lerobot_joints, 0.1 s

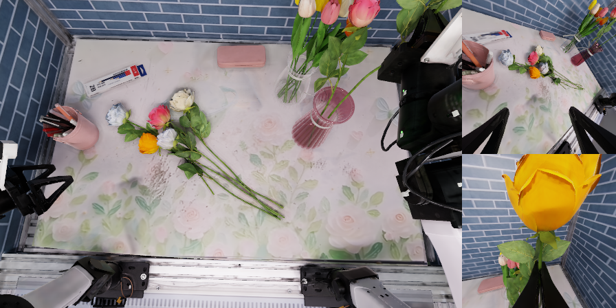R joints 12 77 80 -3 23 -3, 433 -286 453, 98 -20 0, -20 -98 5, 3. L joints 52 82 63 -81 56 67, 236 380 196, 59 -59 -54, -35 -80 49, 92. Camera 146 -9 747, 26 0 -96, 3 -100 1
{"right_j1.pos": 11.5, "right_j2.pos": 76.7, "right_j3.pos": 80.2, "right_j4.pos": -2.7, "right_j5.pos": 23.1, "right_j6.pos": -3.3, "right_grip.pos": 3, "left_j1.pos": 51.9, "left_j2.pos": 82.4, "left_j3.pos": 62.9, "left_j4.pos": -81.2, "left_j5.pos": 56.4, "left_j6.pos": 66.9, "left_grip.pos": 100}

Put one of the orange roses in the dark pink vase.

{"right_j1.pos": 12.3, "right_j2.pos": 73.8, "right_j3.pos": 68.0, "right_j4.pos": 9.6, "right_j5.pos": 23.9, "right_j6.pos": -3.4, "right_grip.pos": 0, "left_j1.pos": 51.9, "left_j2.pos": 82.4, "left_j3.pos": 62.9, "left_j4.pos": -81.2, "left_j5.pos": 56.4, "left_j6.pos": 66.9, "left_grip.pos": 100}
